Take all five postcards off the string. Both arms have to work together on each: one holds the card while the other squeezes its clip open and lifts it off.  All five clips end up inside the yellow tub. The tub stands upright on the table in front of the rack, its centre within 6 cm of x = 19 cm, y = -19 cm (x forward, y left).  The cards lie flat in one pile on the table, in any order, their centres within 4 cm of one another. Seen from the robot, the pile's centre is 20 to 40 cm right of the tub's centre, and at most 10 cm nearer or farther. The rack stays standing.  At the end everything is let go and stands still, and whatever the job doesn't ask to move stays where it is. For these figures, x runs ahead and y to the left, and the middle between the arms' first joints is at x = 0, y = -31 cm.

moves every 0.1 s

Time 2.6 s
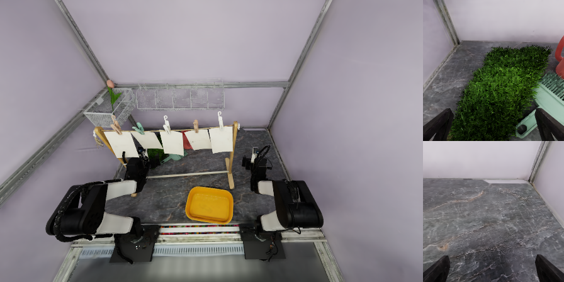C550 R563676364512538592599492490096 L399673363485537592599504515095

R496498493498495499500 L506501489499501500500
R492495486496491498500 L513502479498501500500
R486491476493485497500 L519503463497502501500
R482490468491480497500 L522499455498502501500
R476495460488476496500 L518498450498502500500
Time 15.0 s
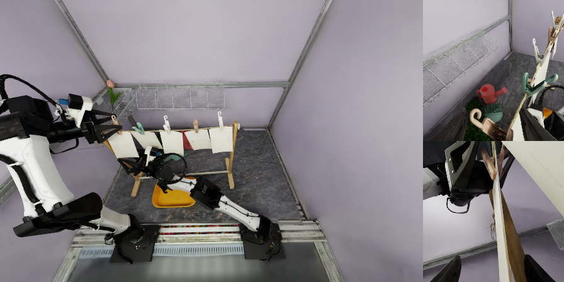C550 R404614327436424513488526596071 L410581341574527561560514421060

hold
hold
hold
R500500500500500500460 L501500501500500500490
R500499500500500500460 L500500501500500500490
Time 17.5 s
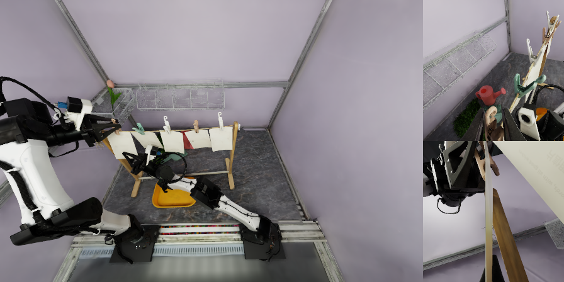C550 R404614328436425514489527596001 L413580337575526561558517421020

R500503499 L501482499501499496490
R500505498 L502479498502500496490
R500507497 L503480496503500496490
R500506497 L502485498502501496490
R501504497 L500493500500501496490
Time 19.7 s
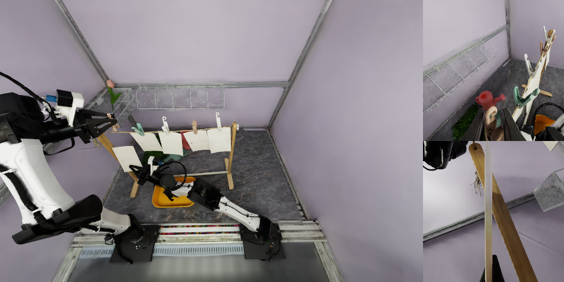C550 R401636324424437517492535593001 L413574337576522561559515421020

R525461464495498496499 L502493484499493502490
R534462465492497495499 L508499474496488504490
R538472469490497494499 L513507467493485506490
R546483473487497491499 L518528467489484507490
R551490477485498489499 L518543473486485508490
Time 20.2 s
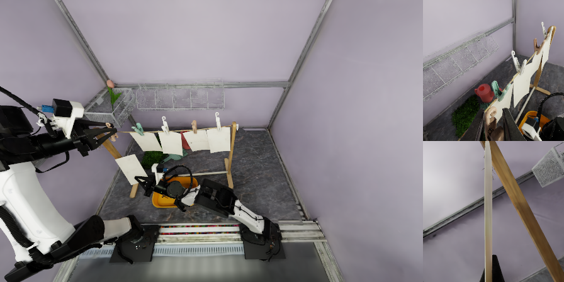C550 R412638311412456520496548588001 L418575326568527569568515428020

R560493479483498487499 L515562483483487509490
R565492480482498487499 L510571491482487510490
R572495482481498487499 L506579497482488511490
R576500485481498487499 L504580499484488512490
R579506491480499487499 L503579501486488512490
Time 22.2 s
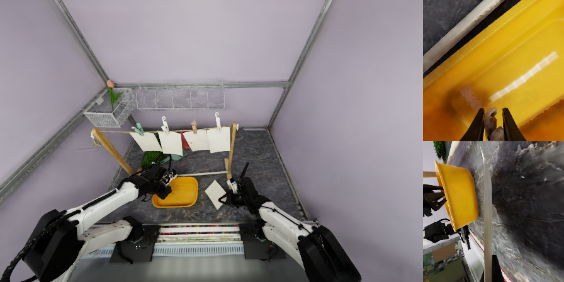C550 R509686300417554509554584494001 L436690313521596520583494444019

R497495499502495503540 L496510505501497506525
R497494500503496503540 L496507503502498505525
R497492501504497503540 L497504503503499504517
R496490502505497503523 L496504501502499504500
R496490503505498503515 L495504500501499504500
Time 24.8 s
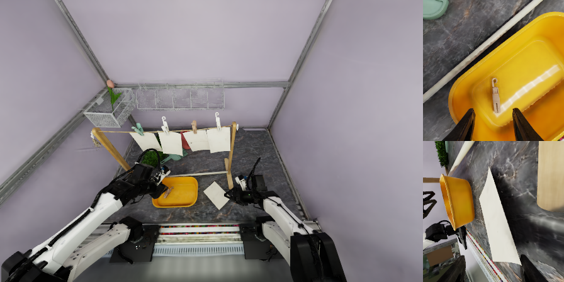C550 R522684304418556514556583497061 L432672314530587539581498441043

R512487482503491497500 L493435495513510491500
R499471485510488497500 L494435494513510491500
R477460495517486498500 L495436494513511492507
R463460503519487499500 L496435494513511492507
R454472506514491501500 L497434494514512492506
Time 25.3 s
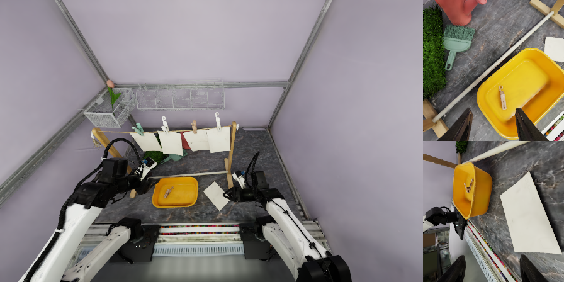C550 R516671302416554510554580526061 L427647315540575552578501438050

R454478516512497503500 L498434494514512492500
R453479523513502505500 L499434494515512493505
R451477526515504508500 L501434495515512493500
R449474526517506511500 L501435496516513492505
R447471526518507513500 L501435497516513492500
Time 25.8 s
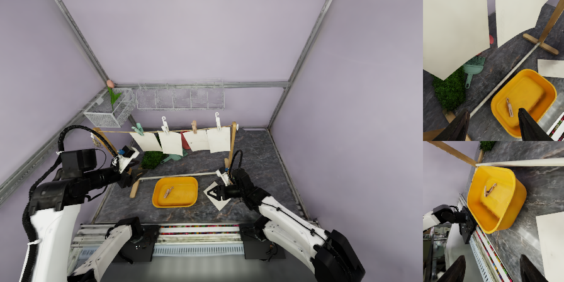C550 R496664304412546510546578543061 L423621317548561563575508434057

R447468524519509516500 L502435498517514492500
R447465523519510518500 L505433498518515491500
R447458523520511521500 L505433500519516491500
R447452523521511524500 L505433500520517490500
R447441524523512528500 L506437503521519489500
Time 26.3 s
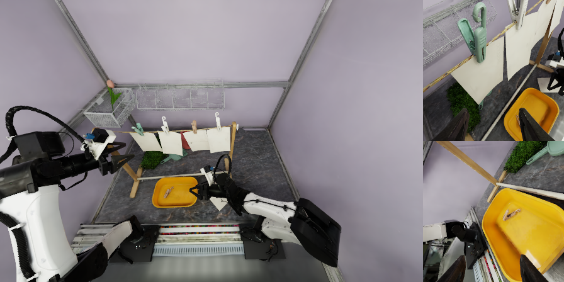C550 R474658307406528518533575557061 L419597322560543568569516429057

R448431525524513531500 L506441505521520489500
R452424524524513534500 L508452506519521489500
R457421523524513535500 L509459507517521490500
R467426521522513534500 L512470505515519491500
R474432518520512531500 L512475505514518492500
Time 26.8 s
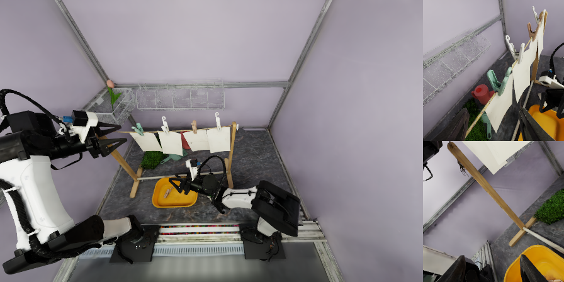C550 R453638313405489528514567573061 L418584330576526559555521420057

R483442514518511527500 L513482503512516493500
R488450511515510523500 L513484504511515494500
R493463508512508518500 L512488502509512494500
R495472506509507514500 L511489500508511495500
R499484504505506509500 L509489497508508496500
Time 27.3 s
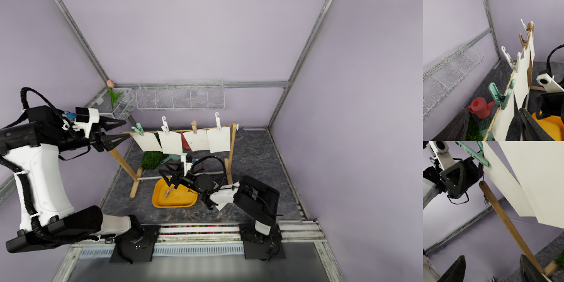C550 R446623316413461530503556583061 L421583334585518550545525414057

R501493503502505505500 L506490496506505497500
R502499502500504502500 L505490494505503497500
R501502503500503501500 L504490494505503497500
R500504503499503500500 L504491493505503497500
R500504503499503500500 L505490492504503497500
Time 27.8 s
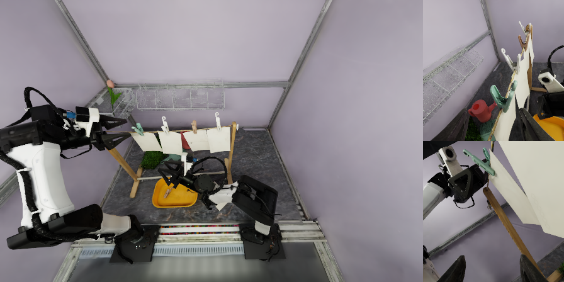C550 R447621316415458530503554584061 L422582334586516548543526414057

R499505503 L504492493503502498500
R499504502 L503494494503502499500
R500503501 L502495495
L501497497
hold
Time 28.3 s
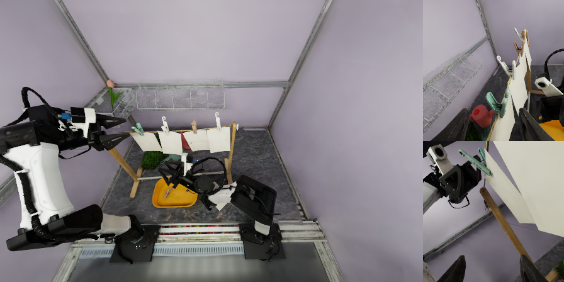C550 R446622317415458533505555583061 L423580332587513547542529414057

L499502502
L499502502
L499502502
L499502502
L498502502
L499502502
L499502502
L499501502
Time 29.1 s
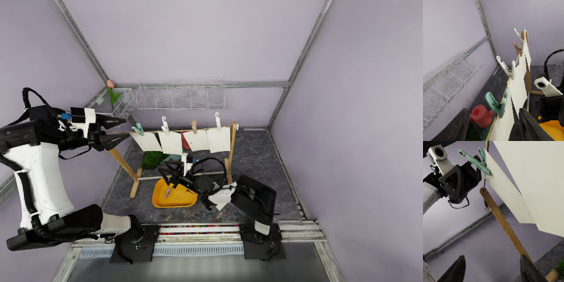C550 R446622317415458533505555583061 L423580332588513547542529414057

L499501502
L499501502
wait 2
L506502504499503501500
L513503507499506501500
L521505509498510502500
L526506510498512503500
L523506509498511503500
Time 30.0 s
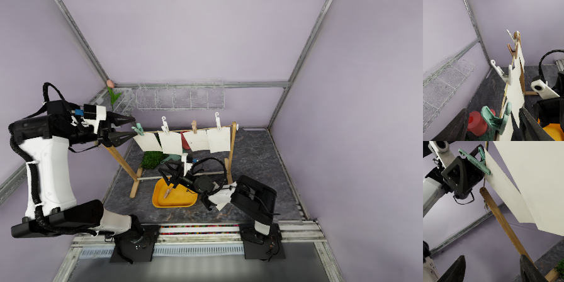C550 R446622317415458533505555583061 L430581336592515535530527409057

L520507507498509503500
L512503507486503497486
L506499508475499492486
L501498513461493489486
L499500518450490489494
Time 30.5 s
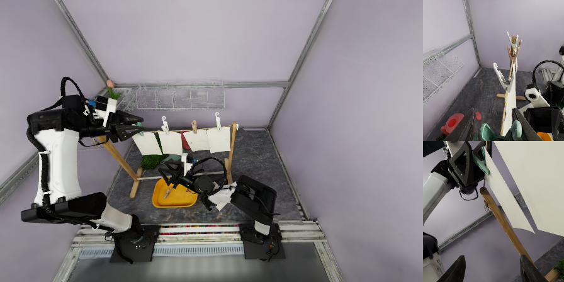C550 R446622317415458533505555583061 L434582340594516529529503404040

L499503518450489489500
L500506516452488490500
L500508508465491493500
L501504504479494496500
L500502502490497499500
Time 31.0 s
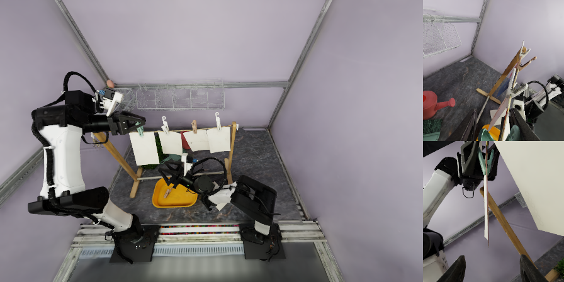C550 R446622317415458533505555583061 L433583343593520531536459416039

L500502502495498500500
hold
hold
hold
hold
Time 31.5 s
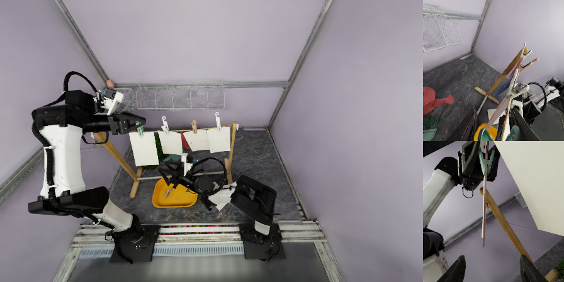C550 R446622317415458533505555583061 L433584344593521531537455419039

hold
hold
hold
hold
R489491505501501503500 L501500499
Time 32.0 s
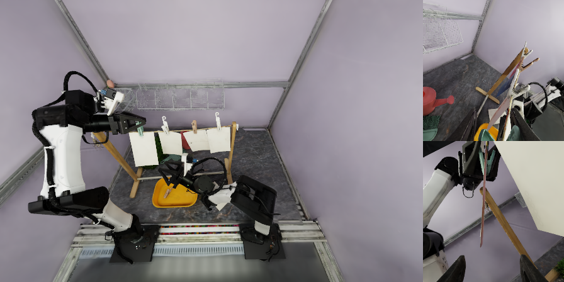C550 R446622317415458533505555583061 L433584344593521531538456419039

R478482510502502506500 L501500498501500502500
R471477512502502508500 L501500498
R471481514501503508500 L501499497501500503500
R479491512500503505500 L501498497
R485497511499503503500 L501498497
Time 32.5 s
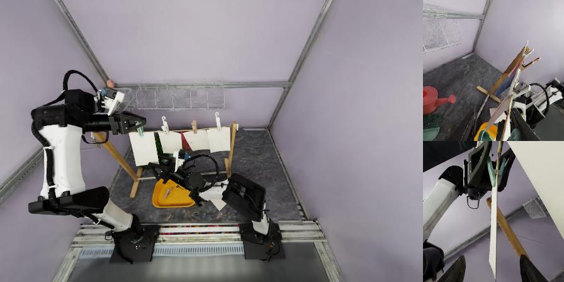C550 R438614319420449531500552585061 L434583344592523532539457418039

R491500508499502501460
R494500507499502501460 L500502499
R495501505499502500460
R495502505499502500477
R495503505499502500490
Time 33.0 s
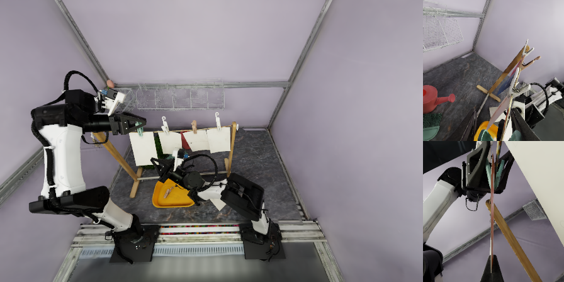C550 R437613320421448532500553585001 L434584343592524531539457419039

R495503505
R496503504
R497502503
R499501501 L500499500501499501490
L500499499501499501490
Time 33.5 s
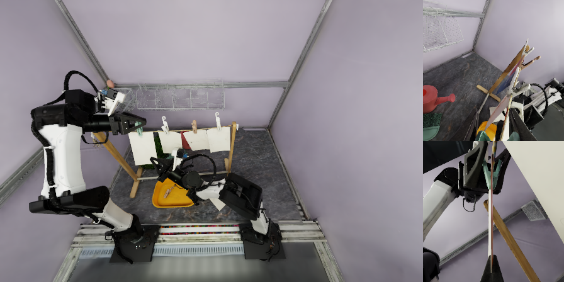C550 R436614321422448534501553585001 L434584343592524532539457419032

L501498499501497502476
L501497498500496502480
L500498498500496502487
L499498499500497502492
R499503499500500499500 L500495501501498500492
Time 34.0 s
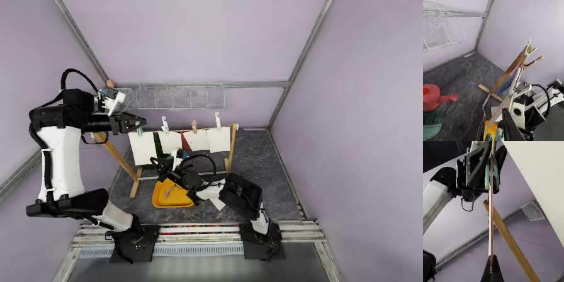C550 R436614321422448534501553585001 L434584343591526534542458420019

R500505498499499498500 L500492502501498500492
R500509496499499497500 L500486505502498499490
R500513493498499496500 L499481507503498498490
R500515492498499496500 L499483509502498497490
R501514493498500496500 L499488509500498497490
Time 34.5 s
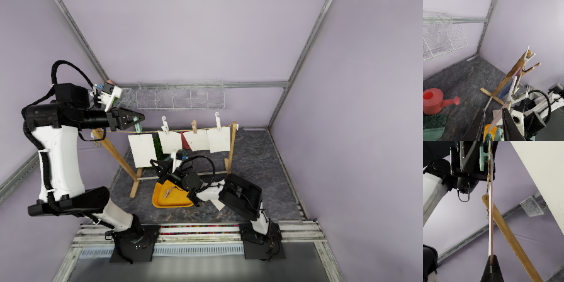C550 R435617320420451534502554584001 L434579345590524537544460419019

R502508495 L500493507
R503505498 L500494505
R504503499 L500496503
R504502499 L500497503
R504502499 L500498503
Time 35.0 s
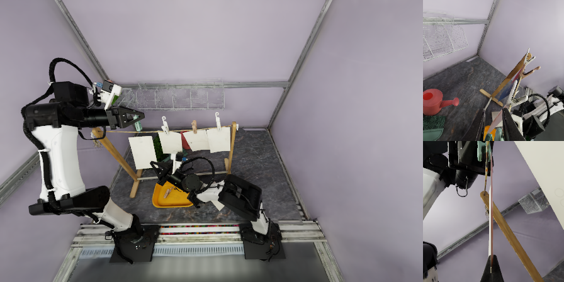C550 R435619319419452534503555584001 L434578346590523537544458420019

R503500499 L500498503
R503497499 L500498502
R503495499
R503494499
R503494499
